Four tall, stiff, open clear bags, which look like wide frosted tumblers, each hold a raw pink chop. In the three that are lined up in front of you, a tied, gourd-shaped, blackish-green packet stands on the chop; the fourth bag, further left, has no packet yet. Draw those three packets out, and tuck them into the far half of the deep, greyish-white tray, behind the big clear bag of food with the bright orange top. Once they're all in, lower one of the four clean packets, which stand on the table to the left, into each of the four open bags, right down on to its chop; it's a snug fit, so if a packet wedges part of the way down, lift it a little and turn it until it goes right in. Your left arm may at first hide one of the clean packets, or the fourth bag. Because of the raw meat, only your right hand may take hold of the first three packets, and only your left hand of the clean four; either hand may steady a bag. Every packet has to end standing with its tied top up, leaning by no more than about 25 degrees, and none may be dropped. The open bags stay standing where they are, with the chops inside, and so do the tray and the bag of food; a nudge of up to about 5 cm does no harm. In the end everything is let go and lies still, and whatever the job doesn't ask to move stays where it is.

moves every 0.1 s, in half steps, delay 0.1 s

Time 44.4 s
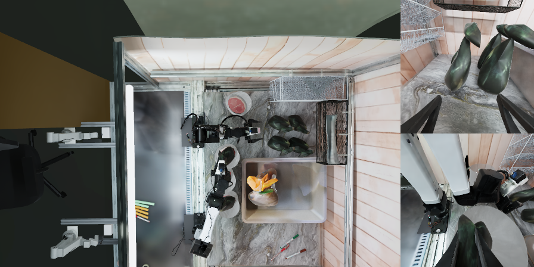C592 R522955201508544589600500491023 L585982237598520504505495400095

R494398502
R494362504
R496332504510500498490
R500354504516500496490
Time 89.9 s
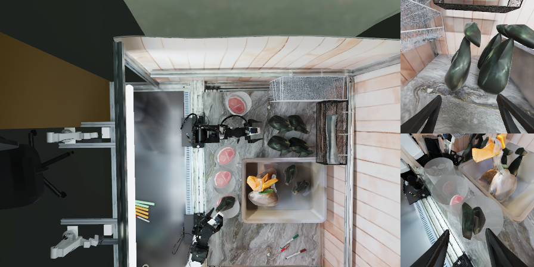C592 R517944128547565560579500439059 L585982237598520504505495400095

hold
hold
hold
R508516512
R516530522500502500500
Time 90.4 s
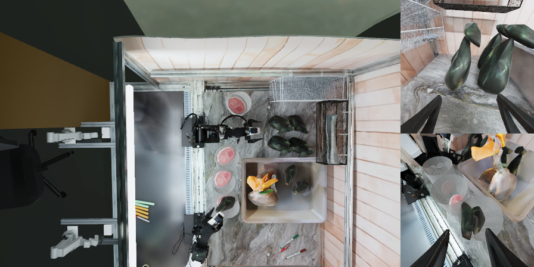C592 R517945128547565559579499438059 L585982237598520504505495400095

R518532528
R518520532506500498500
R516508534510496498500
R514504532512496498500
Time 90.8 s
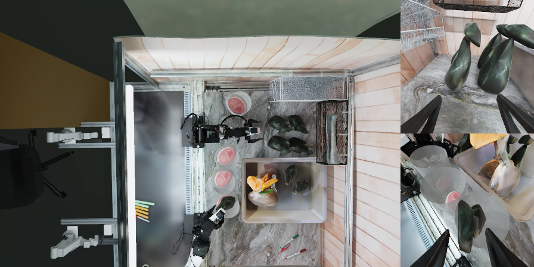C592 R520953130548569555577498436059 L585982237598520504505495400095

R512500530510494498500
R508498528510494496500
R506496526510494496500
R506498524510494498500
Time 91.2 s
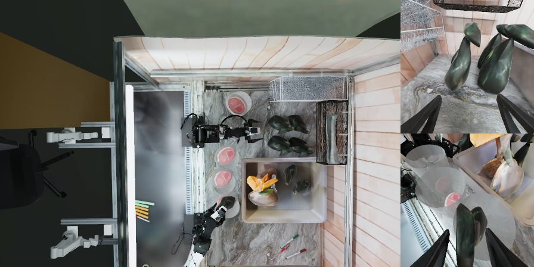C592 R522955132548568555577498436059 L585982237598520504505495400095

R508498524508496498500
R508498522508496498500
R506494520508494498482
R504490516508494498482
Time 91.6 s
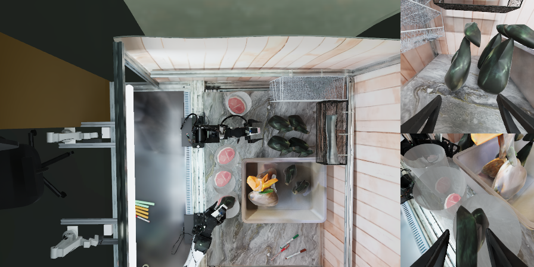C592 R522957134548568556577499436056 L585982237598520504505495400095

R502486514508496496490
R500488512508496496500
R500488512506496498500
R502488510506496498500
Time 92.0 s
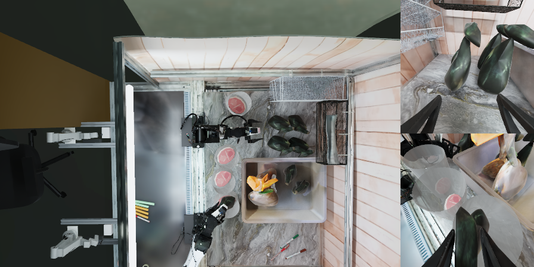C592 R523957134548567556577499436042 L585982237598520504505495400095

R500488508506496498460
R498490508506496498460
R498492504504498500476
R498494504504498500479
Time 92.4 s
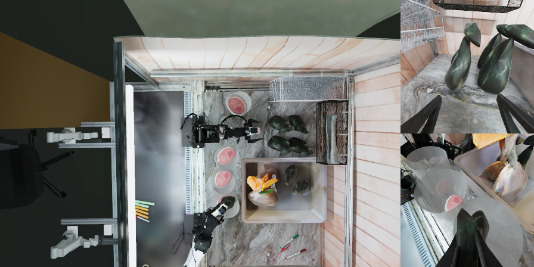C592 R523957135548566557578498437022 L585982237598520504505495400095

R498494504504498500479
R500494504504500500479
R500494504
R500494504
R500494504
R500494504
R500494504
R502494504
R502494502
R502494502
R500494502
R500496502
R500496502
hold
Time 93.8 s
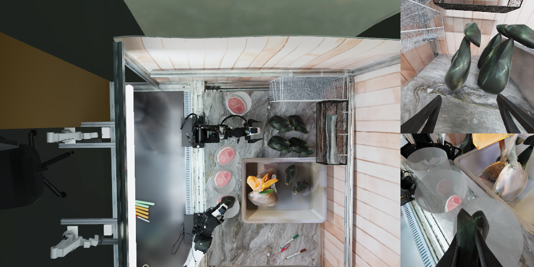C592 R523957135548566558578499437022 L585982237598520504505495400095

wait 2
R500476502
R500456504
R498422504
R500398500
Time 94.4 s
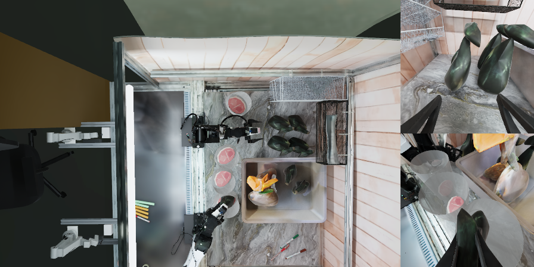C592 R523954136547566559578501437022 L585982237598520504505495400095

R498386494
R498386488494502496490
R500382484492502496490
R502384480492502496490
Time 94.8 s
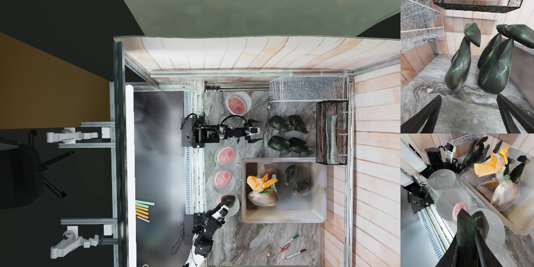C592 R523935139546565561578503438022 L585982237598520504505495400095

R502382478492502496490
R502382478490502496490
R500424478490502496490
R500472478488502496490
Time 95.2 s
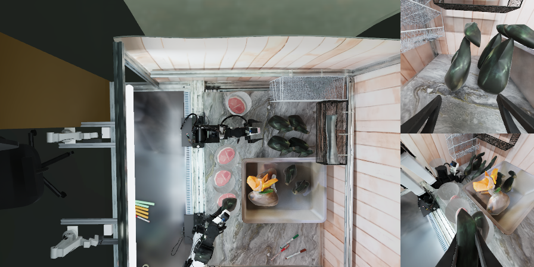C592 R523913140546563563578504438022 L585982237598520504505495400095

R498518472482502498490
R498526472480504498490
R502518478486504496490
R504512482488504496490
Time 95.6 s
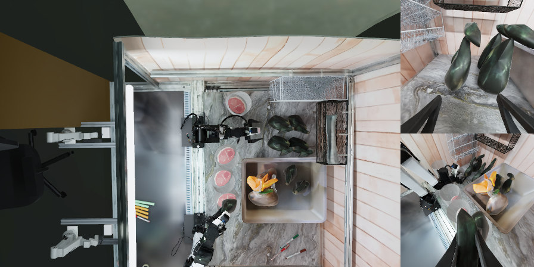C592 R522911139545564562579503438022 L585982237598520504505495400095

R508508484492504496490
R506504488494504496490
R506502492
R504500496
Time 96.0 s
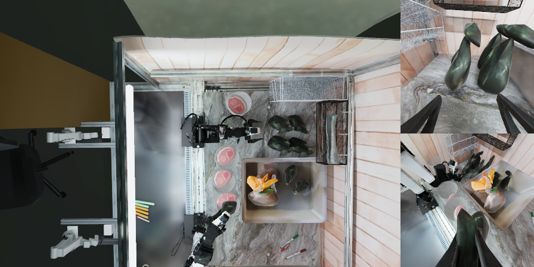C592 R523912137547566559578501437022 L585982237598520504505495400095

hold
hold
hold
hold
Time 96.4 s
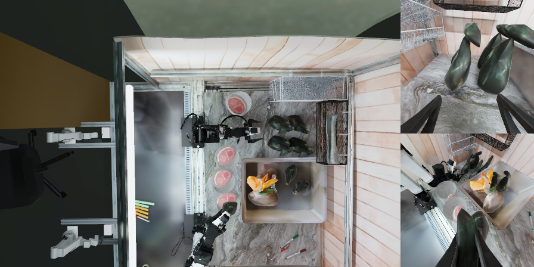C592 R523912137548566558577500437022 L585982237598520504505495400095

R502480498
R504462498
R510450496
R518450494504500500490
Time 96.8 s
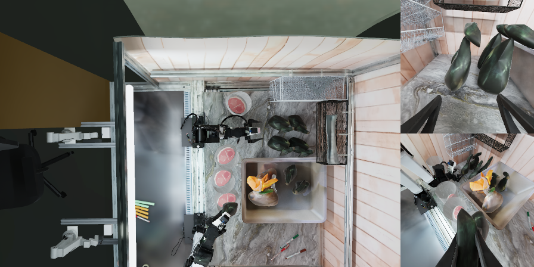C592 R523909137548566558577499437022 L585982237598520504505495400095

R530468486502502500490
R536478481500502502490
R550486475500502502490
R558488475500500502490
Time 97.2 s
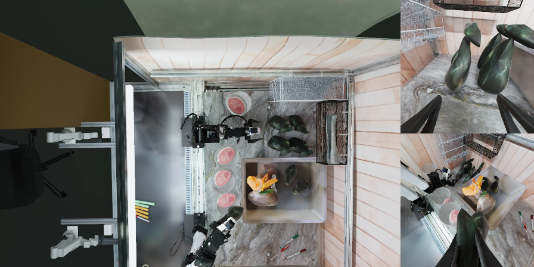C592 R531903132554564555573499431022 L585982237598520504505495400095

R564490475502498500490
R538490493502490500490
R540488499504488500490
R548486499506490500490
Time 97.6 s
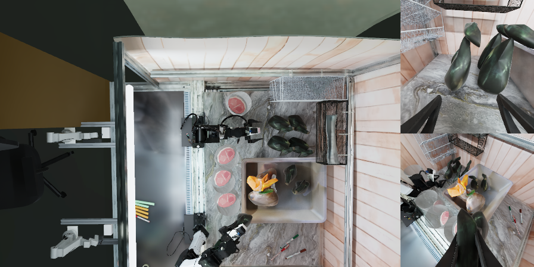C592 R542903125558566548566497425022 L585982237598520504505495400095

R566486489508496500490
R550488495506494500490
R552488503506492500490
R558484507508492498490
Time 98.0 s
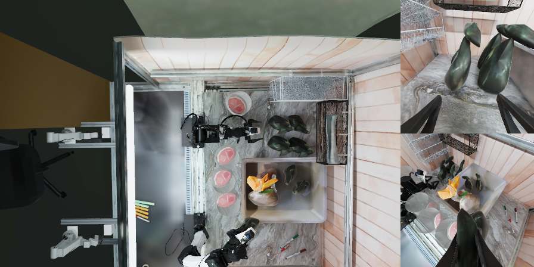C592 R552904120559567545563497422022 L585982237598520504505495400095

R572484503508494498490
R558490503508496498490
R560490509508494496490
R564488513510494496490
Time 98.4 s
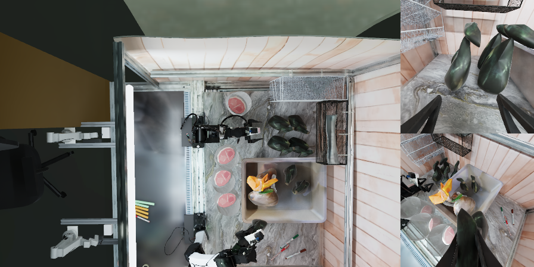C592 R563904118560568543561497421022 L585982237598520504505495400095

R582482511510496492490
R570482511510496492490
R570488517512496490490
R572488523512498488490
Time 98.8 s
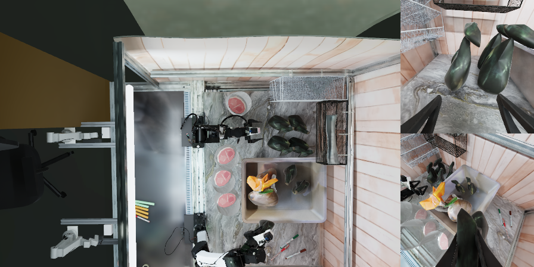C592 R573906117560568541559497419022 L585982237598520504505495400095

R586486525514498486490
R574486523514498488490
R578488529514500486490
R577488537516500484490
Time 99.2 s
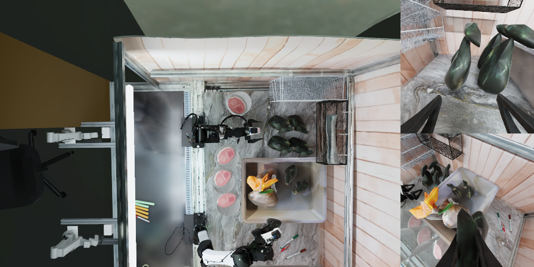C592 R584908118562567541558496418022 L585982237598520504505495400095

R587488545516502482490
R575492539514502484490
R577502547512502488490
R577504553512502488490
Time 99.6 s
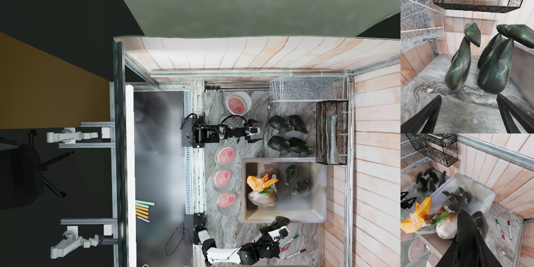C592 R594909121566563540555495417022 L585982237598520504505495400095

R587504559514502486490
R571494549514502486490
R571492545512502484490
R569490545512504484490
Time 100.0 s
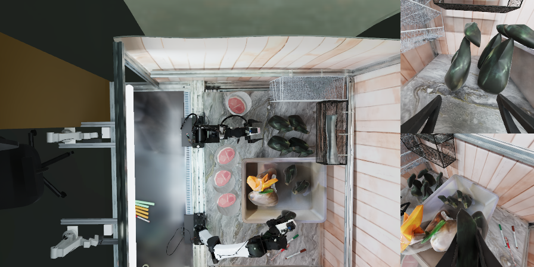C592 R604916127567563539554496416022 L585982237598520504505495400095

R573490547510502482490
R569510549510504486490
R559528545508504492490
R549534539508504494490
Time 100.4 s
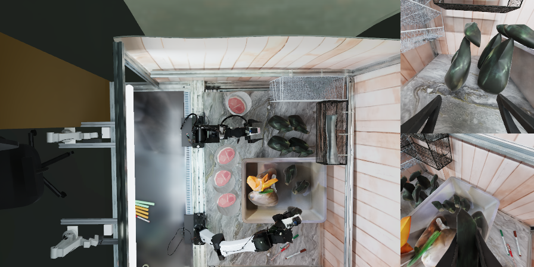C592 R613921132569562537551494414022 L585982237598520504505495400095

R540550535508506498490
R534566534508506502490
R530574534506506504490
R524544530508504500490
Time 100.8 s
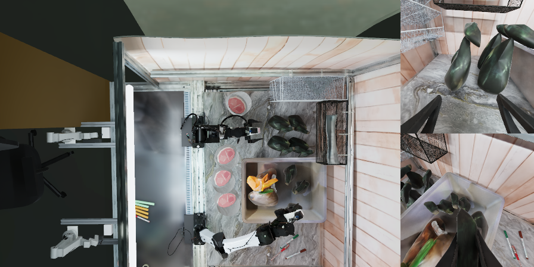C592 R617933134568566533548494413022 L585982237598520504505495400095

R522540528510504496490
R520546528510504496490
R516564526508506498490
R510534524510504498490
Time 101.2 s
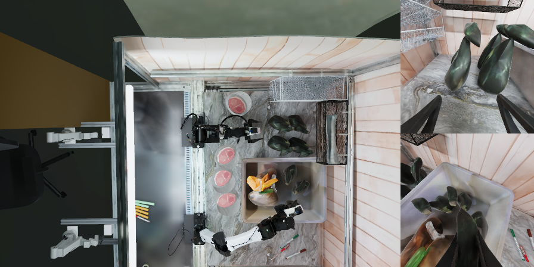C592 R619946136565569530546495411022 L585982237598520504505495400095

R512520524512502492490
R516510522512502488490
R514520520512500490490
R506518518510500492490
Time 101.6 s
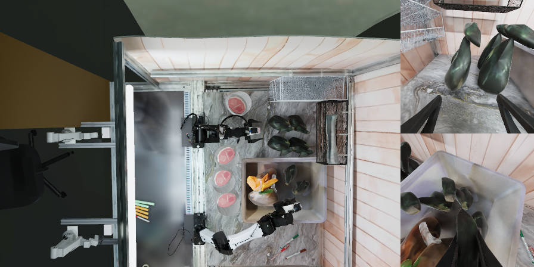C592 R619956137564571529544496410022 L585982237598520504505495400095

R506504518512500490490
R508494518512498488490
R508488518512498490490
R504486516510498492490
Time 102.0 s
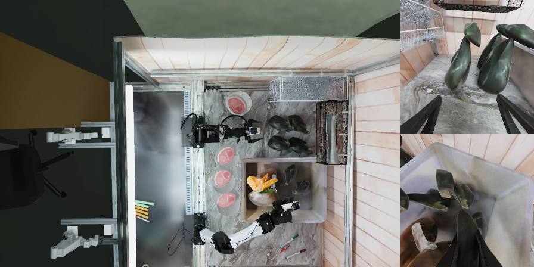C592 R619961137565570528544496410022 L585982237598520504505495400095

R502492516510498494490
R500498514508498496490
R498504514508498496490
R496510514508498498490
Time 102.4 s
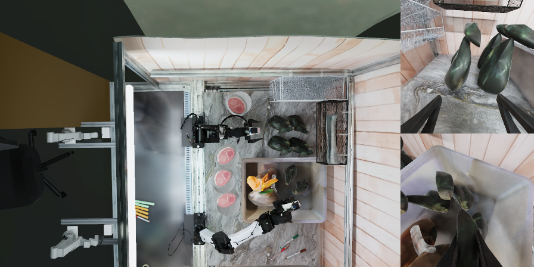C592 R620962137567569529544495410022 L585982237598520504505495400095

R496508512508498498490
R498508512508498500490
R498508512508498500490
R496508512508498502490
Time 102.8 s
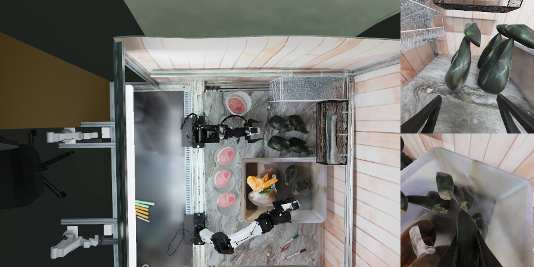C592 R620962137568568529543495410022 L585982237598520504505495400095

R496508512506498502490
R496508512506498502490
R496508512506498502490
R494508512506498502490
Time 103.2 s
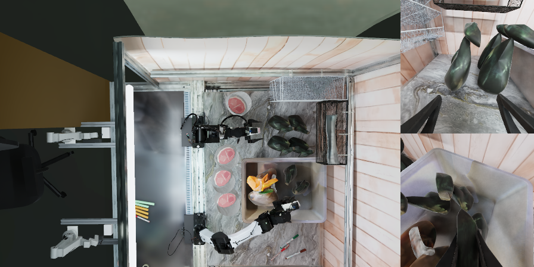C592 R620962137568567529543495410022 L585982237598520504505495400095

R496506510504498504490
R494508510504496504490
R494508510502496504490
R494506510502496504490
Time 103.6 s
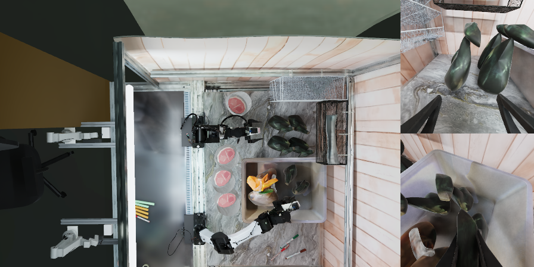C592 R621962138569566530543496410022 L585982237598520504505495400094

R494506508502496504490
R494506508502496504490
R494506508502496504490
R494506508
R496506508
R496506508
R496506508
R496506508
R496506506
R496506506
R496506506
R496506506
R496506504
R496506504
R498506504
R498506502
R498504502
R496504502
R498504502
R498504500
R498504500
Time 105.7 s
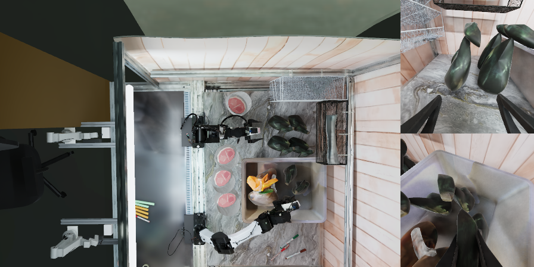C592 R621962138568566531543497410022 L585982237598520504505495400094

R496504500
R496504500
R498504500
R498504500500500502539
R498504500500500502539
R500502494496504500531
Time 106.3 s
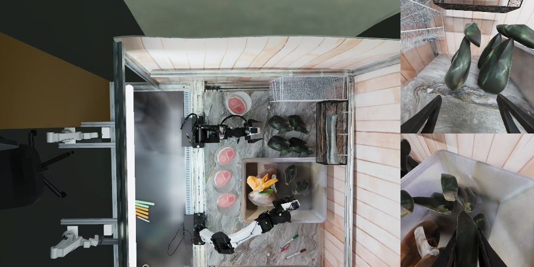C592 R619963141565567535547501412044 L585982237598520504505495400094

R516488470490512492500
R519486460488516490500
R519486462488514490500
R518486466490514490500
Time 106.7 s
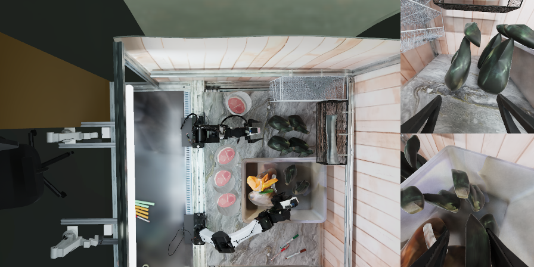C592 R618964143562568538549504413060 L585982237598520504505495400094

R514486472490512490500
R512486478492508492500
R508486484496506492500
R506486490498502494500
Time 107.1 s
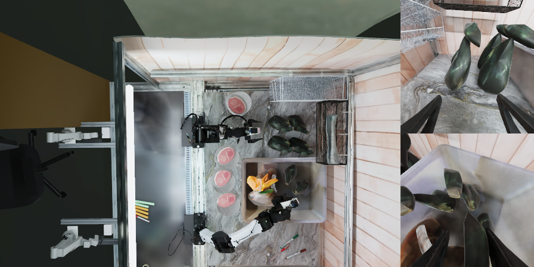C592 R619964141565568533546500411060 L585982237598520504505495400094

R504486492
R502486496
R502486498
R500486502
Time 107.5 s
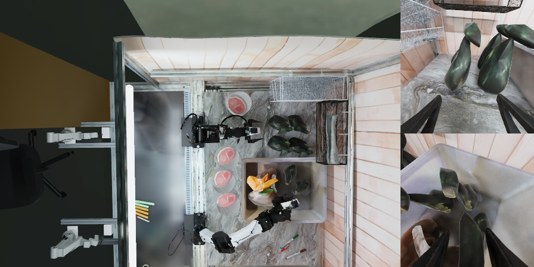C592 R619964140566568532545498411060 L585982237598520504505495400094

R500488502
R500494502
hold
hold
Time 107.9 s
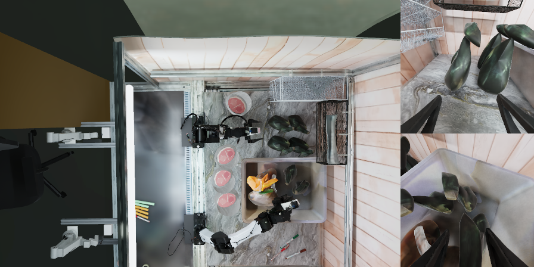C592 R619962140567567532545498411060 L585982237598520504505495400094

R498504502
R498504502
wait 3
R486484494 L506490502500500504465
R470464486 L512480502500498506465
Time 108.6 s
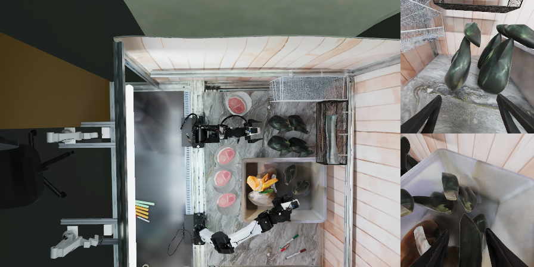C592 R619962140567567532545498411060 L585982237598520504505495400087

R454442477 L522464502500498510481
R444430471 L528454502502496512500
R440432467 L528460504502494518500
R454466475498502506500 L514486504502496518500
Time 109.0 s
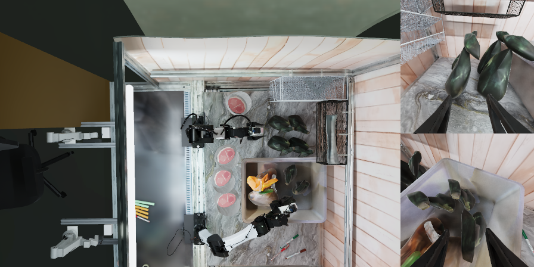C592 R614951137570564533545497411060 L589975238598521505506496400060

R443478461498504508500 L520482500500494526500
R433480443498506508500 L530468500500492532500
R429486425498508506500 L542440497500490532500
R437480419502510500500 L540434497500490530500
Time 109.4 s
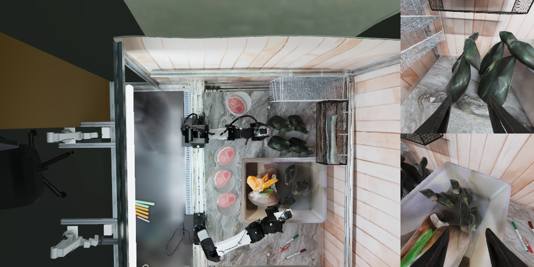C592 R606944130571563532542498409060 L595968237595530507508497400060

R445490425502510498500 L528458500500488534500
R453508429504508498500 L522474500501488538500
R461514431504508496500 L526480500501488540500
R465510428504508492500 L528480502501488540500
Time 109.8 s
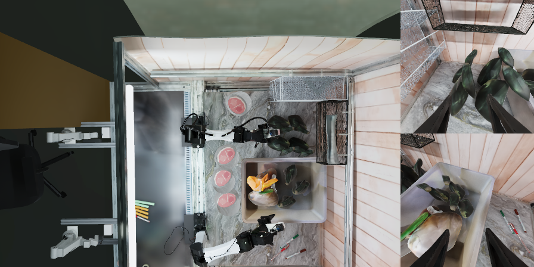C592 R596941116575561527536498407060 L603954236592537510512498401060

R481500456504504492500 L514496504500490534500
R483496456504504490500 L496514504500492526500
R481500452504504488500 L486530504500494520500
R473510432504508490500 L488528502500496514500
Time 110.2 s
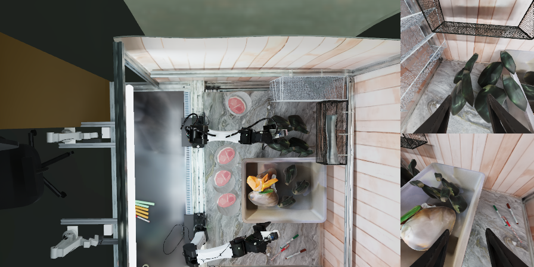C592 R590941105578557525531499405060 L607949236587547513515500401060

R481504452504506492500 L494516502500496508500
R485498456504504490500 L496510500500496506500
R483502452504504488500 L498508500
R475510438504506490500
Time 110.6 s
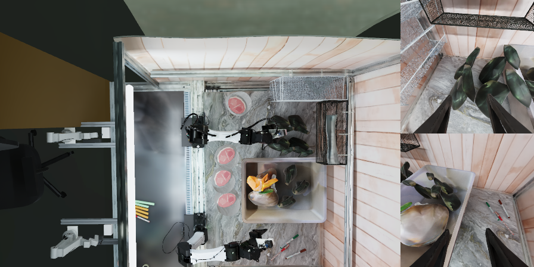C592 R585942095582553521525499403060 L606952236585551514516500401060

R481506452504504492500 L502496502
R490498466504500492500 L504490502
R494502474504498492500 L504490500
R492508472502498494500 L502494500
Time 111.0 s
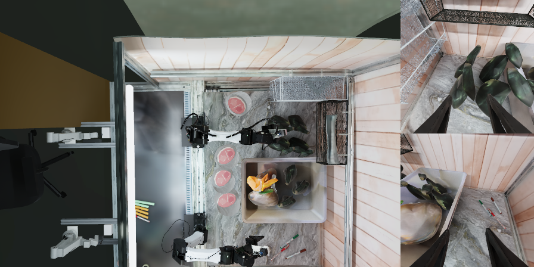C592 R581943085586548517519500402060 L605953236584552515517501401060

R492506476502498496500
R496502484
R498502488502498496500
R498506490
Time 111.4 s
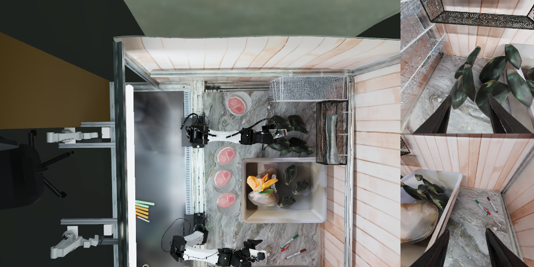C592 R579943080588546515517500401060 L606952236584552515517501401060

R498508490
R500506488502498498500
R500508490
R502508496
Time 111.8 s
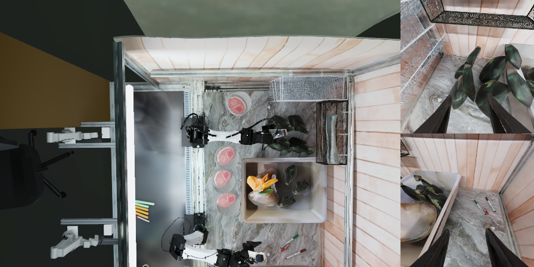C592 R577943078588544514516500401060 L606952236584552515517501401060

R504506500
R506504502
R506506502
R506506502
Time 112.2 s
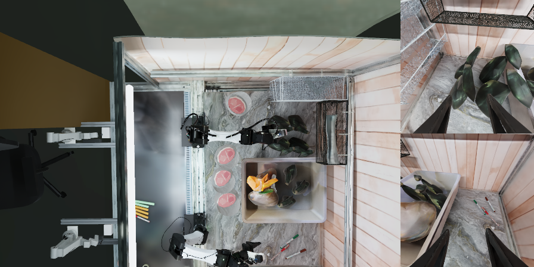C592 R577943077589544515517500401060 L606952236584552515517501401060

R508506502
R506506502
R506508500
R506508500
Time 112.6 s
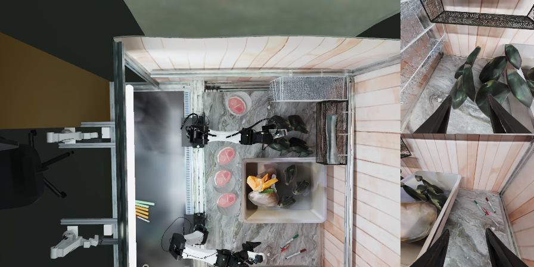C592 R577943077589543516517500402060 L606952236584552515517501401060

R504504500
hold
hold
hold
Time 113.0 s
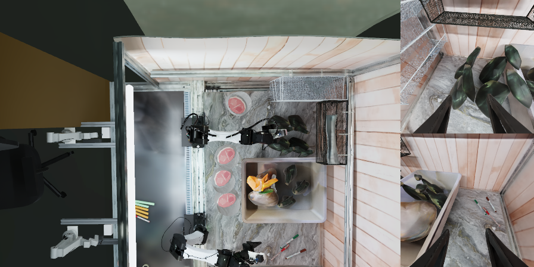C592 R578944077588544516518501402060 L606952236584551515517500401060

L516518504
L530532508500496500500
L536538509
L534538508
L528526510
